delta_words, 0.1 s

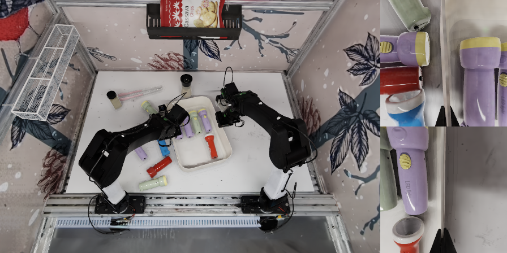R 164 835 443, -22 97 7, 94 19 29, 2. L -82 848 411, -6 92 39, 96 -6 28, 2. Camera 911, 2 89 46, 100 -2 0

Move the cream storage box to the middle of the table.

R right 13 down 9 away 12 tipaway 3 cw 2 tipright 3 close 2 L right 14 up 2 away 18 tipaway 3 cw 1 tipright 5 close 2
